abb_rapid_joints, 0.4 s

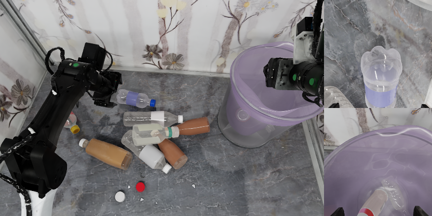R joints 3 115 138 -66 0 0, 516 -275 335, 72 4 -69, 6 -100 0, 68. L joints -6 143 140 -65 13 -89, 560 205 100, 33 -24 -91, 92 -14 37, 75. Camera 149 -9 751, 49 5 -87, 9 -100 -1
T_ROB_R: MoveAbsJ [2.5,115.5,138.2,-65.7,0.4,-0.4], vmax, fine, tool0;
T_ROB_R: g_MoveTo 68.1;
T_ROB_L: MoveAbsJ [-6.1,143.0,140.3,-65.5,13.1,-89.1], vmax, fine, tool0;
T_ROB_L: g_MoveTo 75.4;

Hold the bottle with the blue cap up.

T_ROB_R: g_MoveTo 68.2;
T_ROB_L: MoveAbsJ [-6.5,148.2,141.1,-59.9,13.9,-89.5], vmax, fine, tool0;
T_ROB_L: g_MoveTo 76.7;
